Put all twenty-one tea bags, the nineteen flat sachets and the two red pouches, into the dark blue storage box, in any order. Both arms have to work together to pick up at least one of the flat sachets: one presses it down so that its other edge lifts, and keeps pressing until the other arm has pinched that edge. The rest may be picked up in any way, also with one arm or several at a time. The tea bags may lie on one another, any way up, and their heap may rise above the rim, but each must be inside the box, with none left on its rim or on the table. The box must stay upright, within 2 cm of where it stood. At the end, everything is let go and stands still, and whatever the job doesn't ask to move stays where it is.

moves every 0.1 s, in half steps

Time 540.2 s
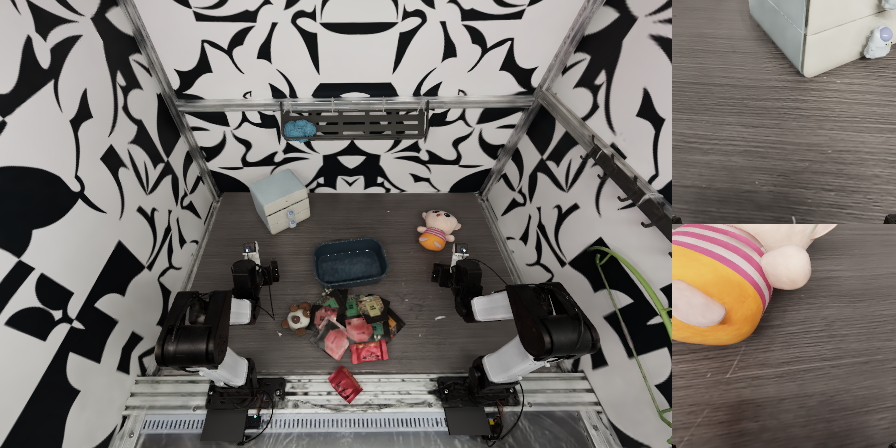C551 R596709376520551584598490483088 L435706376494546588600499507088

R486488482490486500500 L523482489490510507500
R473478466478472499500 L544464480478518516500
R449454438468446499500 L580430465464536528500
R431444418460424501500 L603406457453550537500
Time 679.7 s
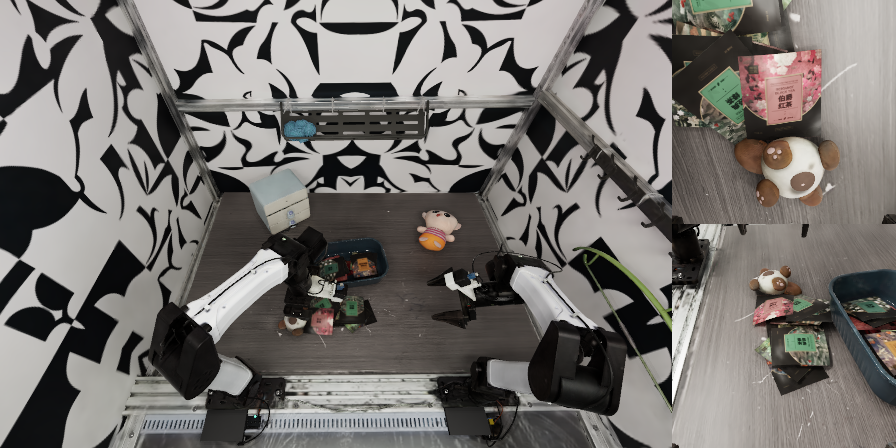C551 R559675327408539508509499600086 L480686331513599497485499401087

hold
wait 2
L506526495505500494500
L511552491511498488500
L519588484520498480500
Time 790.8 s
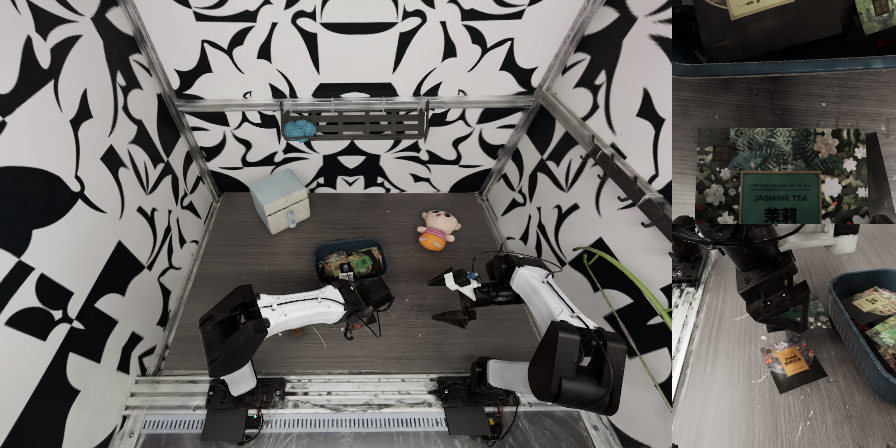C551 R559675327408539508509499600087 L508700338499589546599496509077

L528358590492496504500
L536408628490496507500
L542460639486498512500
L541498637485500514500
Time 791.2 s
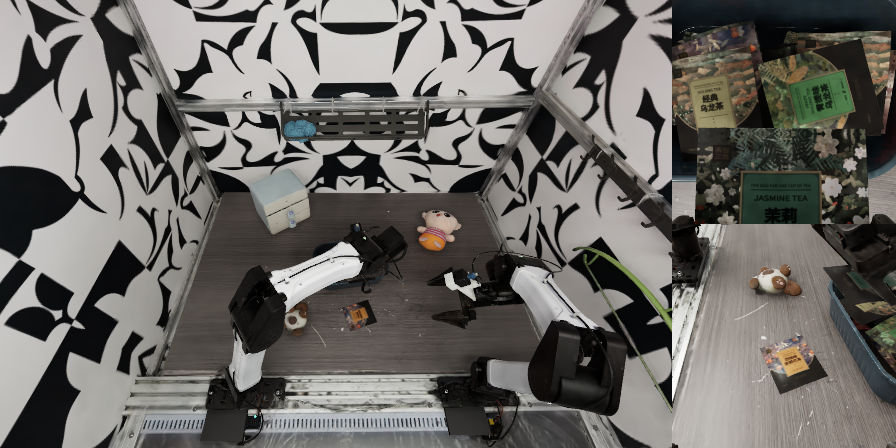C551 R559675327408539508509499600087 L516685357498589545599495515077

L543506631487502511500
L528524584491504506500
L511540545495506504500
L496546509495506504500
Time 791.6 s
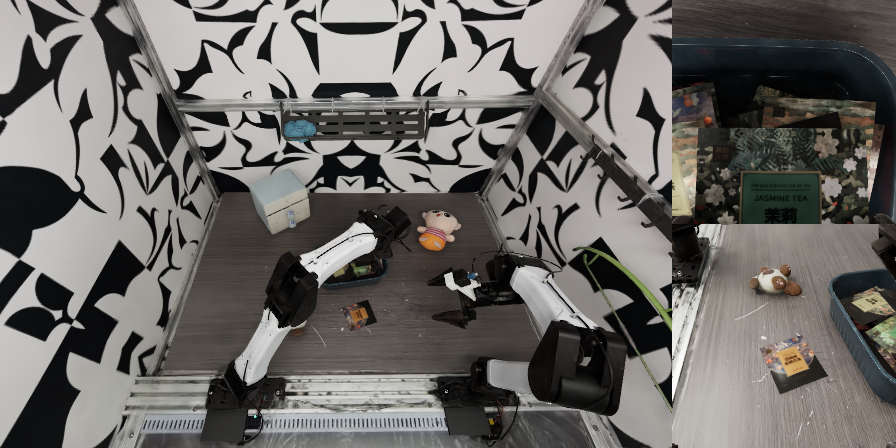C551 R559675327408539508509499600087 L521693373492592538599502517077

L501542508
L508522513504504495500
L511504515506504495500
L511490518508502493500
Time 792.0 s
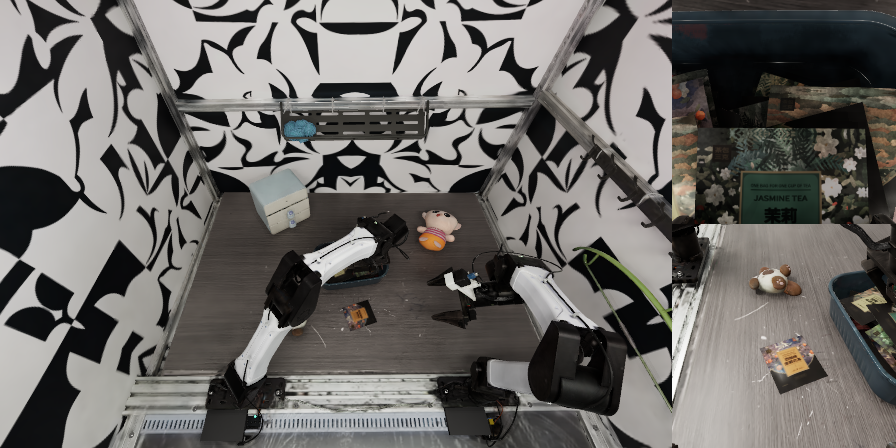C551 R559675327408539508509499600087 L520698372490593537599504516077

L511486515506502495500
L508486513505502496500
L506486512505502496500
L506486512505502496500
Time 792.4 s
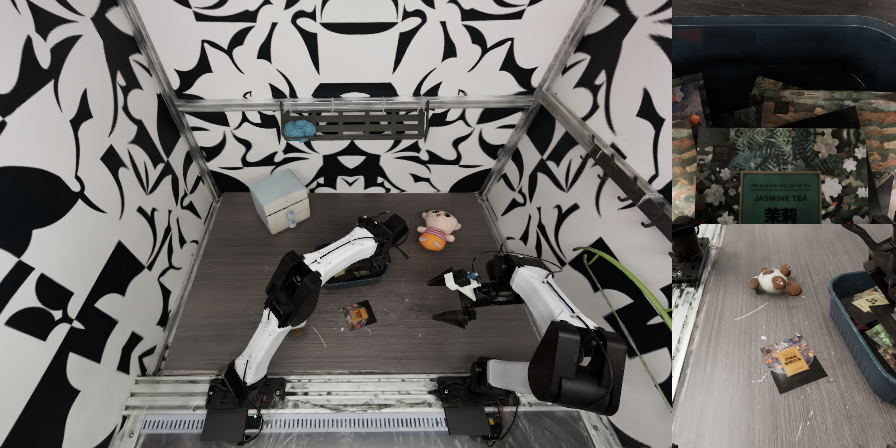C551 R559675327408539508509499600087 L521698373491592537599503515077

L505486511
L503488510
L501488508
L500490507
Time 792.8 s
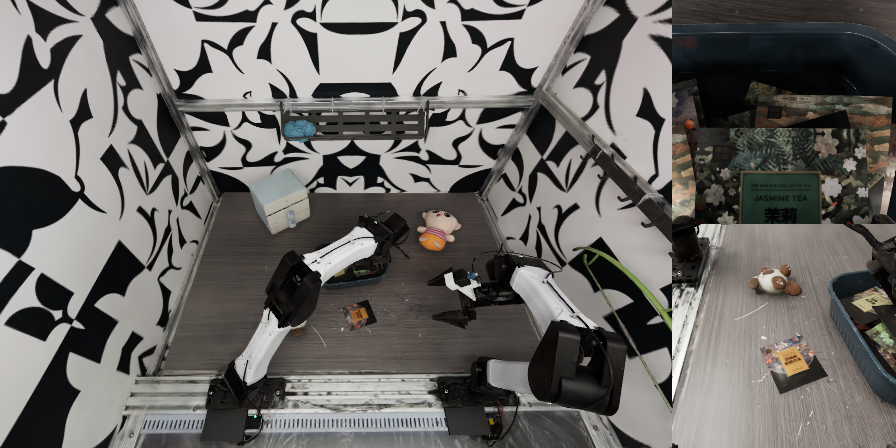C551 R559675327408539508509499600087 L521698374493592539599502514077

L499492504
L499494502
L499494502
L500496500
hold
